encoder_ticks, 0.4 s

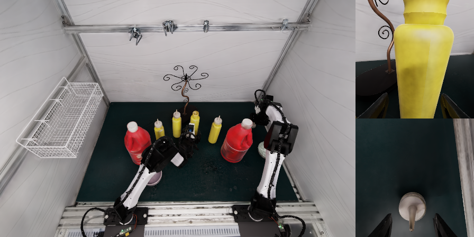R joints -18 140 122 -55 -2 -5, 521 -471 39, 29 -6 -95, -22 -97 0, 57. L joints -46 138 66 74 -31 0, 456 -42 87, 96 -26 3, -26 -96 2, 71. Camera -134 61 880, 64 -1 -76, -2 -100 0
1847,3642,3437,1425,2025,1991,57,1526,3623,2801,2887,1697,2046,71

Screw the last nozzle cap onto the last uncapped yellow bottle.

1852,3655,3406,1476,2030,1995,56,1535,3641,2847,2842,1717,2046,72
